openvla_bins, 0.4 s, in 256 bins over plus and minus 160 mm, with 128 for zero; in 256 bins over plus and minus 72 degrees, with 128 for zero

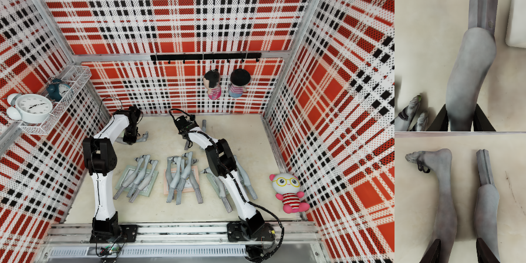R -20 17 1067, 17 2 98, 98 6 -18, 44. L -396 59 991, -31 55 78, -4 -83 56, 26. Camera 876, -2 -64 -77

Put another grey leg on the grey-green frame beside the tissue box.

128 134 140 127 129 127 117 128 146 139 124 128 129 20
